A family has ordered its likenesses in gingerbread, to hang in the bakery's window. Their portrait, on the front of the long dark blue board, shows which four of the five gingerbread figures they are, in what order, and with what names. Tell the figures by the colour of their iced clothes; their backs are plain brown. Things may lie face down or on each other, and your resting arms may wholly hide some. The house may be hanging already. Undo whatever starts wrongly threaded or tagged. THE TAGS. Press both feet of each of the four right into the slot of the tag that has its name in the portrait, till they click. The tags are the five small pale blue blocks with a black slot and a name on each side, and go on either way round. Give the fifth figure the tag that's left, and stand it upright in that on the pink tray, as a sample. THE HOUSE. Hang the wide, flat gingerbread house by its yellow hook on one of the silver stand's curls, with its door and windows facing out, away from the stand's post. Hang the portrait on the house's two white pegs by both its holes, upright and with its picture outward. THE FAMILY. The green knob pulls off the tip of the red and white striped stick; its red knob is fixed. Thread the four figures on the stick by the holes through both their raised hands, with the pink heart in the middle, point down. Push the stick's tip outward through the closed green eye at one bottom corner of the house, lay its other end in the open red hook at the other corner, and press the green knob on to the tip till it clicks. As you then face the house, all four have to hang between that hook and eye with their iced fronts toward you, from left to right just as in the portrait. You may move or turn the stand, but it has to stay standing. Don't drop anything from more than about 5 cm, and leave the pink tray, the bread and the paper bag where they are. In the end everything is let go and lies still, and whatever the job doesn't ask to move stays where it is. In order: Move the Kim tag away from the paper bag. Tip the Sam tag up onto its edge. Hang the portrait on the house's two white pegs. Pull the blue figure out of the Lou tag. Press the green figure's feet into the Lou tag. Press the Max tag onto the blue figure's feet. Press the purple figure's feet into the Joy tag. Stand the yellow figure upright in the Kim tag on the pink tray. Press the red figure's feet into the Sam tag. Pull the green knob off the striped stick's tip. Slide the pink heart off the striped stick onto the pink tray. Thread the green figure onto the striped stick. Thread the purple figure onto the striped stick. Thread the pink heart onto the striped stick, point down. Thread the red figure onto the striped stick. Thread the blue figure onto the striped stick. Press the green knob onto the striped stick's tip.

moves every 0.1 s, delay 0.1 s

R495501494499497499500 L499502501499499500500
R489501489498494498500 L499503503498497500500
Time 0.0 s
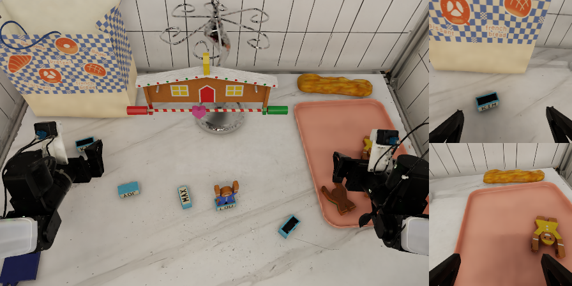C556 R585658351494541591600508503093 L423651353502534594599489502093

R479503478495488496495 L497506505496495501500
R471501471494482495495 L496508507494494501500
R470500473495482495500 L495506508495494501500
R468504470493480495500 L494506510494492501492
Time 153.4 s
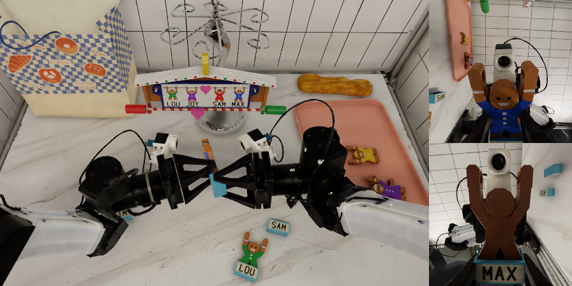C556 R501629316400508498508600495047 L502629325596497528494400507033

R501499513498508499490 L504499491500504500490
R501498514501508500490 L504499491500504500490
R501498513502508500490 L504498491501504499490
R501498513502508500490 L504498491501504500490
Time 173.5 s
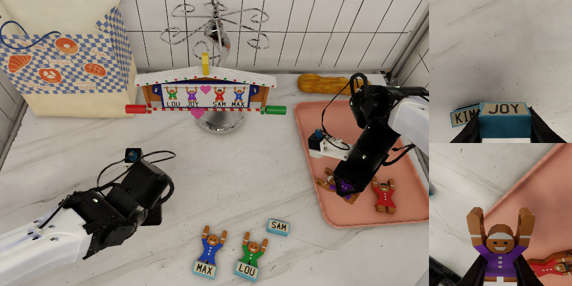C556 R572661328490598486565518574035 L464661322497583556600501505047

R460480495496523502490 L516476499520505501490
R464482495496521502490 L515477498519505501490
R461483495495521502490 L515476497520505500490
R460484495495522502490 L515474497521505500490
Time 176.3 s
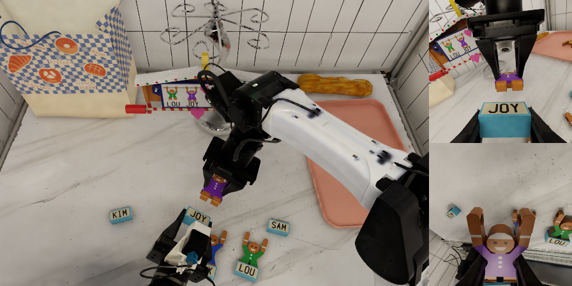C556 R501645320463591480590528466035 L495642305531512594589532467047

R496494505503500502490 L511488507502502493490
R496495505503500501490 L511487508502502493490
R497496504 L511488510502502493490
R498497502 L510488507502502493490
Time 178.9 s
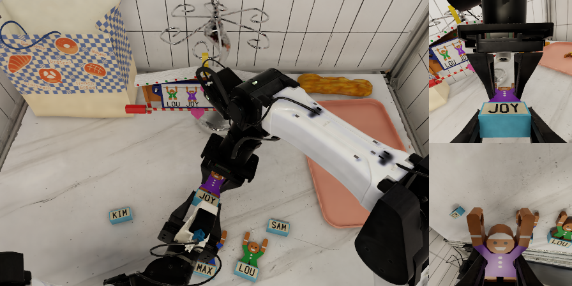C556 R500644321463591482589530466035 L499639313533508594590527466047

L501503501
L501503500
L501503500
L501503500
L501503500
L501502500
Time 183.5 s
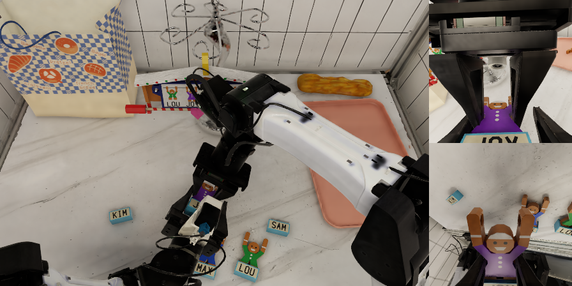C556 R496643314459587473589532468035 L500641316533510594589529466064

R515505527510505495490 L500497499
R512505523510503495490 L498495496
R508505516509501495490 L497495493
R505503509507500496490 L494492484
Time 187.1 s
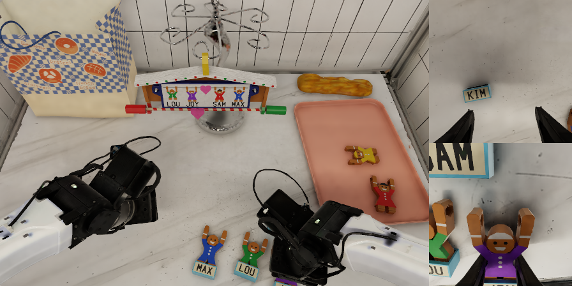C556 R540673286494600499598505479035 L459656318498592539599496514069

R504507497498500497490 L485517492478497500500
R504507497498500497490 L487515491481499500500
R504506497498500497490 L489513491483500501500
R502503498 L489512494484499501500
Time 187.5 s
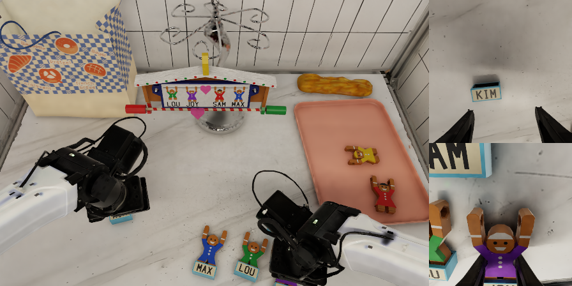C556 R541675286496600497598503479035 L454661319500598519597496524069

L488512494485499502500
L490510492487500502500
L491510492488500502500
L490510493488500502500
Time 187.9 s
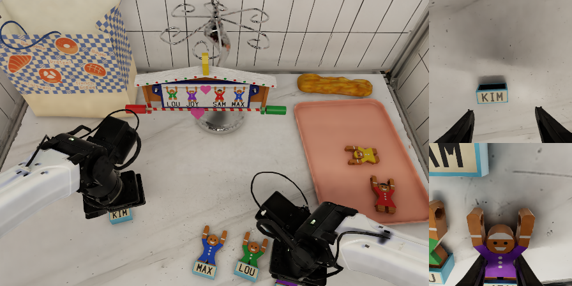C556 R541675286497600497598503479035 L452662320500599511596497527069

L490510494487500502500
L491509493489501502500
L494507492491502502500
L496506490493503502500
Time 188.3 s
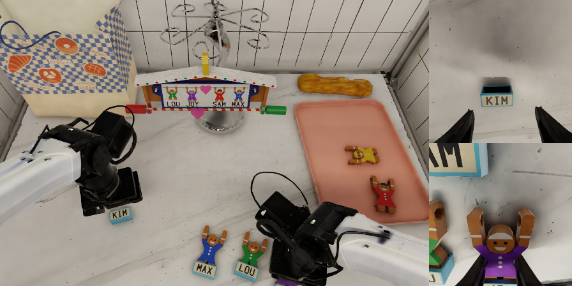C556 R541675286497600497598503479035 L450664320501600504595498530069

L496505491494503502500
L496505492494502502500
L496505493495502503500
L496505494495502503500
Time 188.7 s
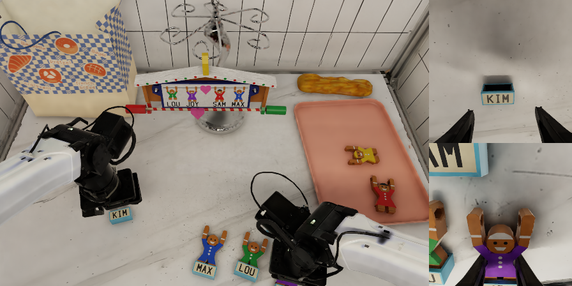C556 R541675286497600497598503479035 L450664319501600501596499529069

L497503496497501502500
L498501498
hold
hold
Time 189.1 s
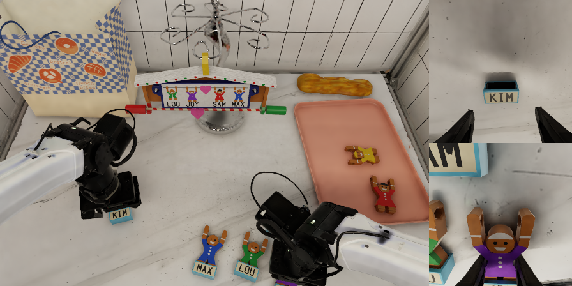C556 R541675286497600497598503479035 L449665318500600498596501528069

hold
hold
R501500500500500500520
R501500500500500500520
R501500500500500500519
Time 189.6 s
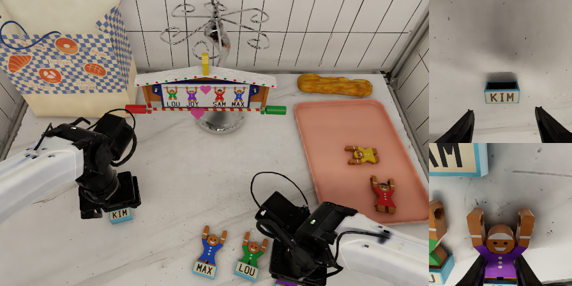C556 R541675285497600497598502479053 L449665318499600498596501528069

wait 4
R499495501
R499490501 L500500500499500499500
R500478501
R498467503 L500500500
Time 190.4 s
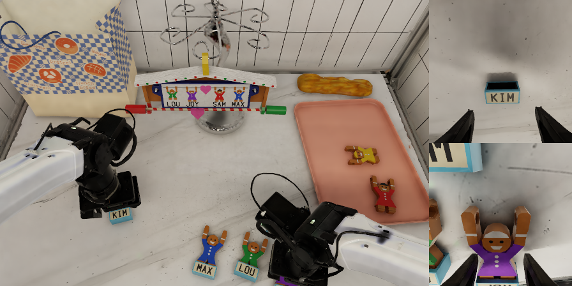C556 R542675285498600496598501479053 L449665318499600498596501528069

R498460506502499502500 L500501499497500499500
R502460505501498501500 L500501499497500499500
R513472512499490499500 L501501499496501499500
R523482520498484498500 L501500498497501499500
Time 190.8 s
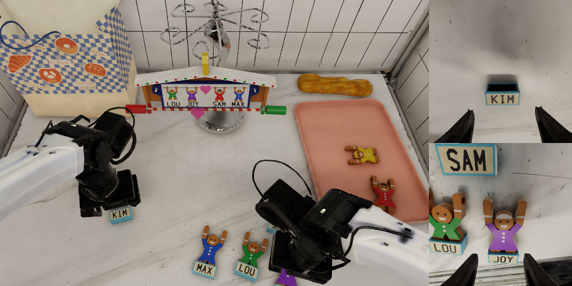C556 R540664287496600498598503480053 L449665319499600497596502529069

R529491528498477498500 L501499498497501499500
R529496531499471498500 L501499498
R519498523500475499500
R518497525500473499500 L500500499498500499500
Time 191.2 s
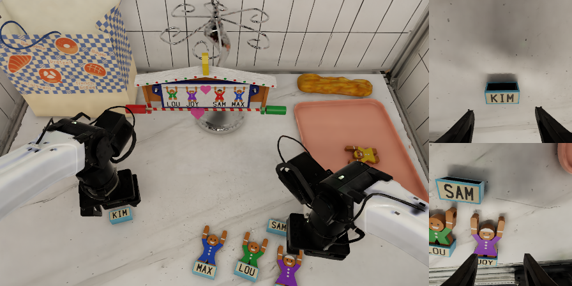C556 R549662295499600494600501494053 L449665318500600495596502528069

R520497529500472499500
R517497526501478500500
R520498528501476500500 L501500500498500499500
R521497530501473500500
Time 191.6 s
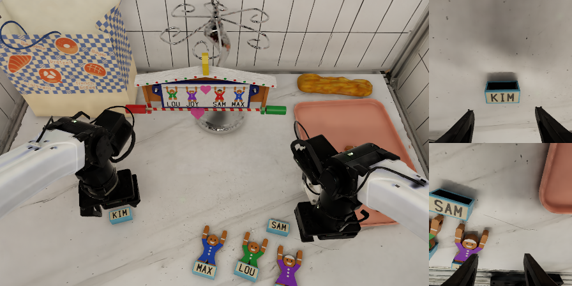C556 R556662302501600493599500517053 L449665318501600493596501528069

R516497527501478500500
R519498530501477500500
R521498531501474500500 L499500500498500500500
R517498527501479500500
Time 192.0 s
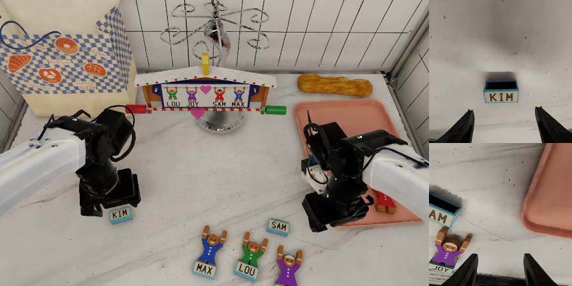C556 R561663309503600493594500534053 L449665318501600492596501528069

R520498529501477499500
R521498532501474500500 L500500500498500500500
R516498528501479500500
R521498530500478500500
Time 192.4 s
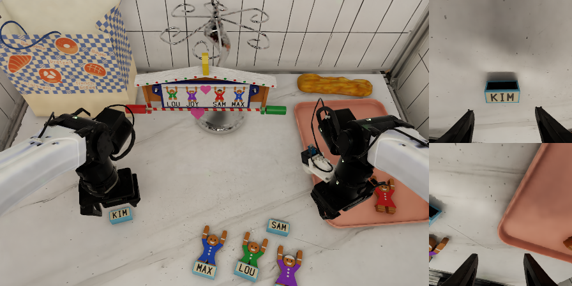C556 R569663319506600493585499553053 L449665319501599490596502528069

R522499531500475499500 L500500500498500499500
R516498527500479500500
R521499528500478500500
R522499530500475500500
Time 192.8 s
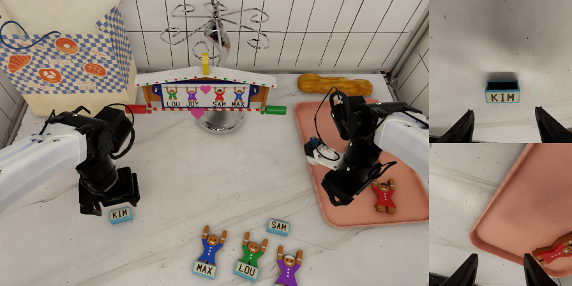C556 R575663326508599493573499569053 L449665319501599489596502528069

R518499526500479500500
R521499527500478499500 L500500500498500500500
R522499530499475499500
R517499526500480500500
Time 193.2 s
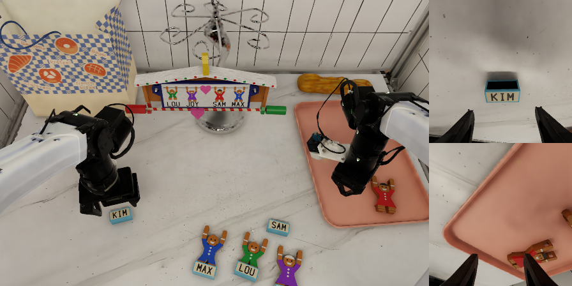C556 R580664333510599494560499580053 L449665319502599488596502528069

R521500528499478500500 L499500499498500499500
R523500528498476500500
R518499525499480500500
R521500525499479499500 L500500501498500500500
